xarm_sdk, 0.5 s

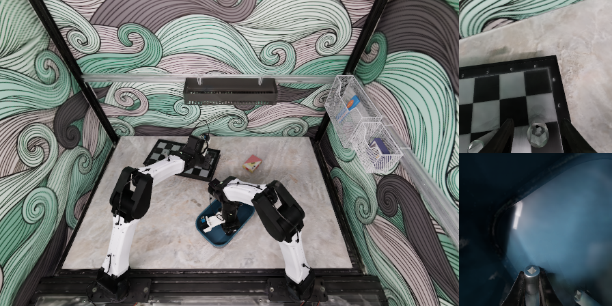R 207 -64 19, -30 4 -95, 92 28 -28, 15. L 540 45 83, 64 -25 -73, -37 -93 -1, 49. Camera -131 -64 909, 65 -1 -76, 0 -100 1
right.set_servo_cartesian([207.5, -64.2, 18.6, -163.4, -6.8, 104.6])
right.set_gripper_position(139)
left.set_servo_cartesian([540.4, 45.4, 83.5, -179.0, -43.5, -22.4])
left.set_gripper_position(451)

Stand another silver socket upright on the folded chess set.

right.set_servo_cartesian([222.7, -61.9, 59.6, -161.9, -7.2, 101.3])
right.set_gripper_position(0)
left.set_servo_cartesian([539.8, 45.7, 82.4, -178.9, -43.3, -22.6])
left.set_gripper_position(462)
